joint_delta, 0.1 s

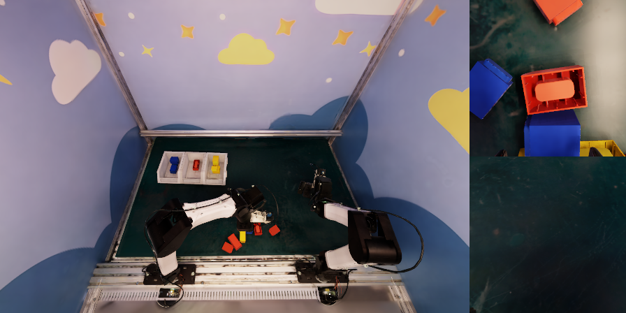R joints -2 86 29 20 10 8, 369 -350 63, 76 -20 -62, -27 -96 -1, 97. L joints -56 103 70 -42 10 37, 183 -21 61, -1 -28 -96, -100 7 -1, 54. Camera -113 48 908, 63 -1 -78, -1 -100 0

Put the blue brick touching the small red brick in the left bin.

L496521480529499494501
